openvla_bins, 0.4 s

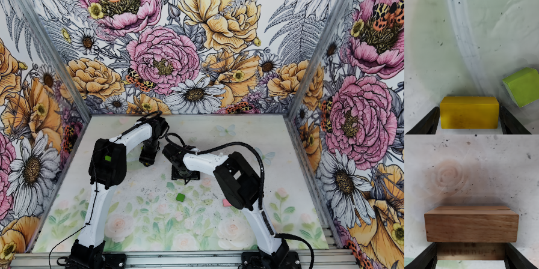R -69 186 975, -1 41 91, 100 0 1, 74. L -258 115 1037, -27 60 75, 10 -76 64, 73. Camera 884, 0 -65 -76

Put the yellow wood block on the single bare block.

128 129 128 126 129 127 255 128 128 129 128 128 128 51
